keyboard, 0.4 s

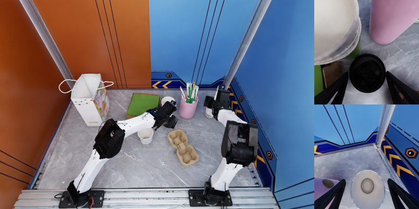R 367 713 644, 22 54 81, 96 0 -27, 93. L 78 797 565, 32 78 55, 85 2 -52, 83. Camera 858, 0 76 65, 100 0 0

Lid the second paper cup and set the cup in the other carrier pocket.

L> f5
